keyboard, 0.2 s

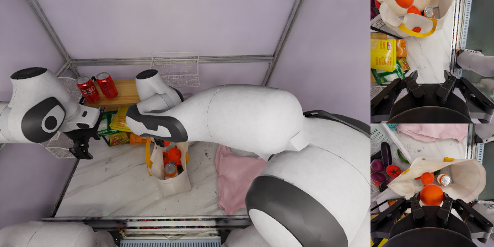R -111 622 426, 4 100 -5, -9 -4 -100, 60. L -362 541 333, 0 100 0, 0 0 -100, 76. Camera 881, -2 77 63, 100 2 0

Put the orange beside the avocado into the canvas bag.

R> f20 x40
